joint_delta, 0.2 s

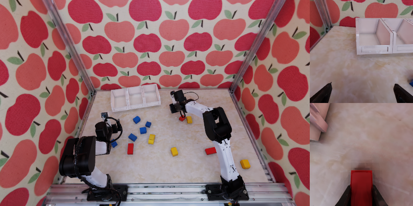R joints 23 135 100 -20 2 3, 541 -81 24, 55 19 -81, 33 -94 0, 31. L joints 7 92 22 49 2 -2, 392 344 84, 93 7 -37, 9 -100 4, 94. Camera -126 43 883, 64 2 -77, 0 -100 -2

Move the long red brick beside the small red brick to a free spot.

R512383451456433415488
